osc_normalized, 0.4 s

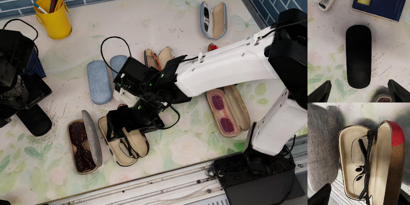R 153 -6 55, -4 53 -85, 22 -82 -52, 89. L 276 231 99, 28 16 -94, 50 -87 0, 88. Camera -143 -11 694, 50 -12 -86, -25 -97 -1

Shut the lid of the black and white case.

[-0.004, -0.024, -0.083, -0.044, -0.013, 0.014, -0.99, 0.000, 0.000, 0.000, 0.000, 0.000, 0.000, -1.00]
